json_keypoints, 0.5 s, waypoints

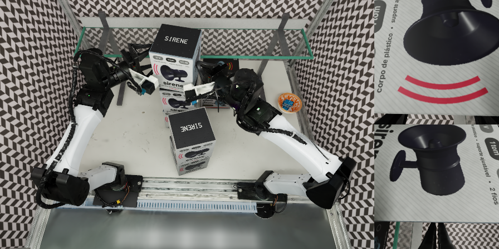R 298 -10 418, 74 67 -1, -2 5 100, 0. L 323 142 418, 62 -79 0, -1 0 -100, 77. Camera -172 3 919, 46 3 -89, 6 -100 0
{"right": {"points": [209.0, -89.6, 419.9, 298.6, -10.0, 408.3, 298.1, -9.1, 428.3]}, "left": {"points": [248.9, 236.6, 417.9, 322.8, 142.2, 369.2, 323.5, 142.5, 466.0]}}

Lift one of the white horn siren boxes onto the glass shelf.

{"right": {"points": [203.3, -74.5, 447.9, 282.9, 15.8, 444.3, 281.4, 15.7, 464.3]}, "left": {"points": [236.7, 223.9, 451.5, 299.5, 119.5, 408.4, 293.9, 120.6, 504.0]}}
